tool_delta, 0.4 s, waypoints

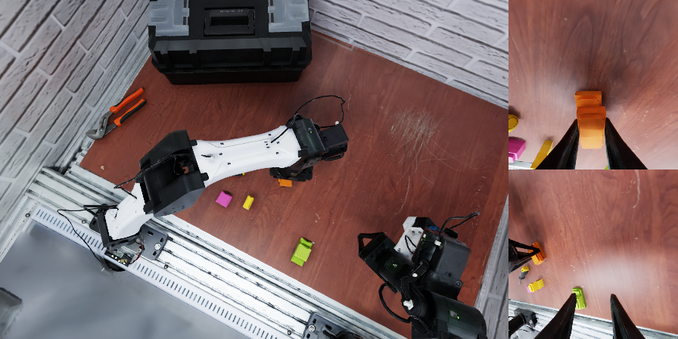R 256 647 -27, -10 91 39, 70 35 -62, 44. L 84 726 159, -2 100 -1, 99 2 -13, 31. Camera 754, -1 97 22, 100 1 0

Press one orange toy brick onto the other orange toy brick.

R500500500500500500501 L483496469498500499469
